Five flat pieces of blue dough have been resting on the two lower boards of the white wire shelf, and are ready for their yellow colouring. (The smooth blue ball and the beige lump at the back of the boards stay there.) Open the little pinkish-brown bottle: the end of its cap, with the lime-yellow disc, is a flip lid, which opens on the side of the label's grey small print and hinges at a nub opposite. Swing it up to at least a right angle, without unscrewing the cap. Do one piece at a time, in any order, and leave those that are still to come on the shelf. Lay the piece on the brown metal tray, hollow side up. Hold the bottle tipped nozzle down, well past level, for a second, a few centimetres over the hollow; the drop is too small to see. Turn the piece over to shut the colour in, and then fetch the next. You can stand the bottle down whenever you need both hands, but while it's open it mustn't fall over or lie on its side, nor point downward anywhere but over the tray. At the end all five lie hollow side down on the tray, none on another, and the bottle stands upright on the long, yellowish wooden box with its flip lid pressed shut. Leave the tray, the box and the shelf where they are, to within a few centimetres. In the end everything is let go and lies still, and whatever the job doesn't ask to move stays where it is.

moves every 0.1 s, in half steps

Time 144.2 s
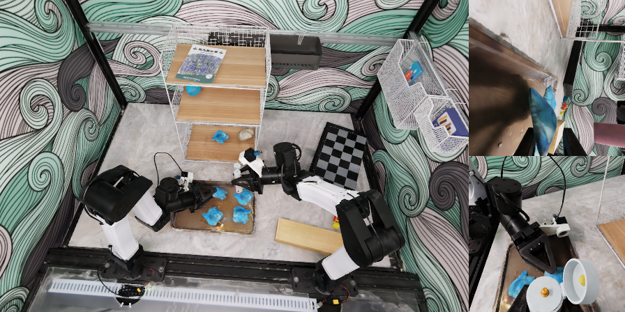C556 R498683352406532510517520596027 L482711352584534542528406518026

L492508495495502518500
L475510490492502527500
L463512486488500533500
L449508479494504536500
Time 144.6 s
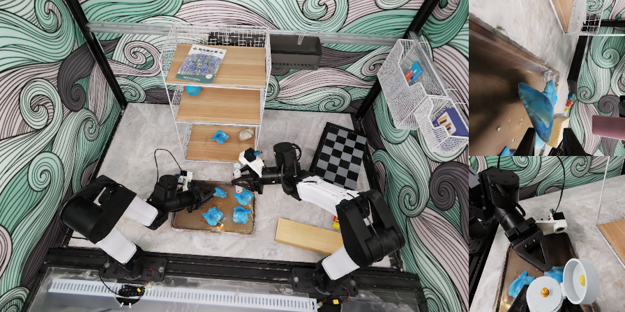C556 R498683352406532510517520596027 L480708350582540540536408518026

L438504474503508540500
L444512504513508543500
L458524531519508547500
L468532556521508551500
